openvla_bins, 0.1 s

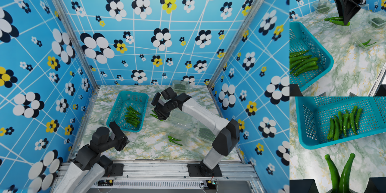R 107 141 799, -53 43 73, 37 -66 66, 26. L -113 254 701, 66 -9 74, 64 59 -50, 44. Camera 875, -1 -64 -77

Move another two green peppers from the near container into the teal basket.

119 123 132 131 127 132 73 128 128 128 128 128 128 151
